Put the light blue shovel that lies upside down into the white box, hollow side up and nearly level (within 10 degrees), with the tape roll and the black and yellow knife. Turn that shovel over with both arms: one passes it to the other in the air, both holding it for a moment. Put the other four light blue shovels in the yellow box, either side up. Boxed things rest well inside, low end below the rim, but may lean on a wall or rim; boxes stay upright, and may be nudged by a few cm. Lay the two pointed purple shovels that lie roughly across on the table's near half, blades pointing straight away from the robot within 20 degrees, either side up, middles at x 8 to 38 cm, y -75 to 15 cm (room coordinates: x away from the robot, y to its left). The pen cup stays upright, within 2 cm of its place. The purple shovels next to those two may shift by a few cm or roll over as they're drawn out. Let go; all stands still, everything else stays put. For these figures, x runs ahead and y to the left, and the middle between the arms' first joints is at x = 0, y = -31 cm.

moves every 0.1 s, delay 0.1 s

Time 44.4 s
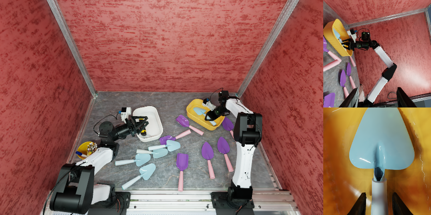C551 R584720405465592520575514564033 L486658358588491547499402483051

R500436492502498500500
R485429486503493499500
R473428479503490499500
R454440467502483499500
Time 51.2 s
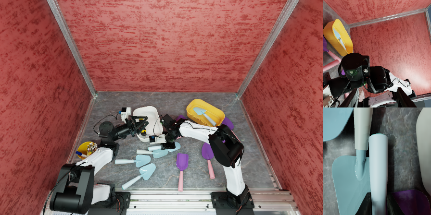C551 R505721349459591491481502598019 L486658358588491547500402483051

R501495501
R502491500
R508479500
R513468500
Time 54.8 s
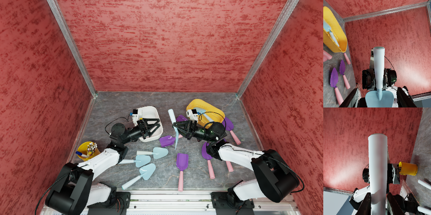C551 R516657349404488525492598518019 L501656353589490544497401483051

R500503501
R500502500
R499502500
R500502500
R500502500
R499502500
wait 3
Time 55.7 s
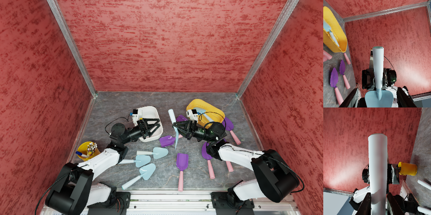C551 R516657349404488526493598518019 L501656353589490544497401483051

hold
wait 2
L504500501
L508499503
L518498507499499500500
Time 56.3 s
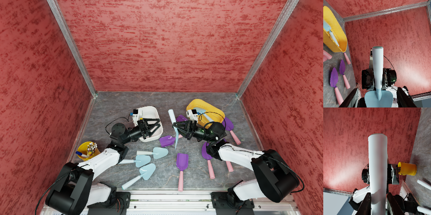C551 R516657349404489526493598518019 L502656353589490544497401483051

L525497512498498501500
L531497515497497501500
L532497519497496501500
L528500519497496501500
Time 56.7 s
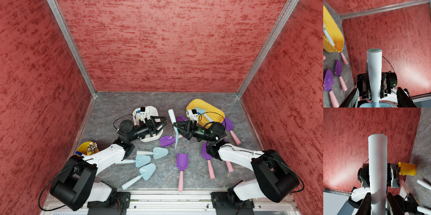C551 R516657349404489526493598518019 L511654356590490542497401484051

L523502519498496501500
L514503514499496501500
L508502510499497501500
L502501505
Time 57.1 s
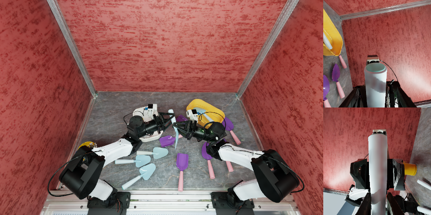C551 R516657349404489526493598518019 L519654360589492544498401486051

L500501504
L500502502
L500502502
L500502501
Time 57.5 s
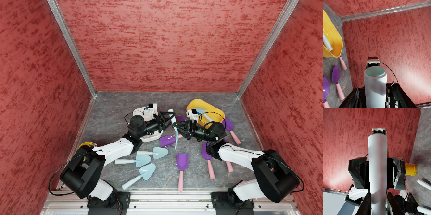C551 R516657349404489526493598518019 L520654361589492545498401486051

L500502501
L500502501
L500502501
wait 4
L500500500500500500460
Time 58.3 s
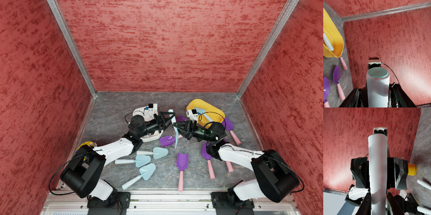C551 R516657349404489526493598518019 L520654362589493545499401486051

L500500500500500500460
L500500500500500500467
L500500500500500500478
L500500500500500500478
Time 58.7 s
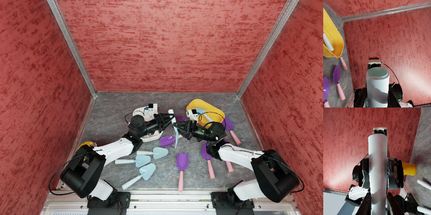C551 R516657349404489526493598517019 L520654362589492545499401486023

L500500500500500500478
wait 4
R500500500501500500534 L500500500500500500507
R500500500501500500534
R500500500501500500527
hold
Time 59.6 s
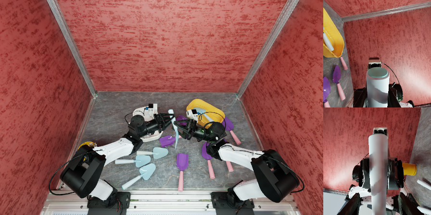C551 R516657349404489526493598518050 L520654362589493545499401486023

hold
hold
hold
R503500500 L496500498
R506501499 L493500497
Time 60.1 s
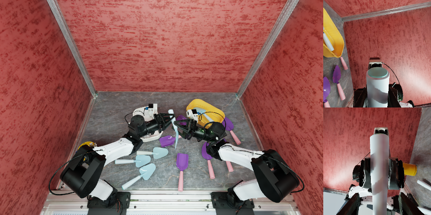C551 R516657349404488526493598518051 L520654362589493545499401486023

R513503496 L485504499499498502500
R521504493 L479508500498496504500
R527506489500499498500 L471518512495491510500
R529503486502498498500 L468526522493487516500
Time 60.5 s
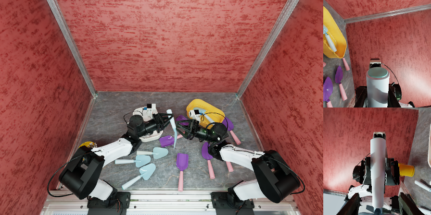C551 R520659350405489528494598518051 L517655363588495548501401487023

R523505486506499494500 L468539538489482525500
R517510488508499490500 L469545552487478532500
R507516490512500484500 L466550559486477540500
R502522494513501479500 L461565561482477547500
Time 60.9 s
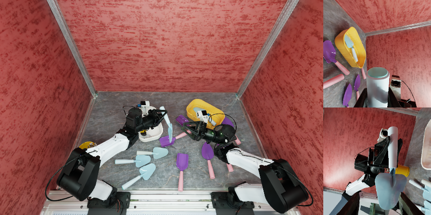C551 R528658348405491530499596527051 L509662375577517562524403497023

R498527495515501475500 L453577554477480554500
R497526497516501473500 L446580546474483557500
R497525497518500471500 L442576535473488558500
R497526495518498469500 L439573525472492557500
